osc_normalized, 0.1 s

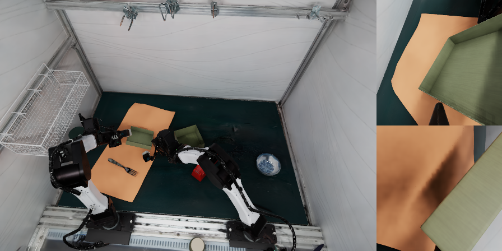R 391 171 49, 53 64 -56, 37 42 83, 0. L 400 321 93, 61 -53 -59, -78 -28 -55, 0. Camera -130 -40 977, 57 4 -82, 7 -100 0

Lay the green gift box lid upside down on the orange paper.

[-0.004, 0.000, -0.037, 0.000, 0.000, 0.000, 1.00, 0.000, 0.001, -0.035, 0.003, -0.006, -0.003, 1.00]
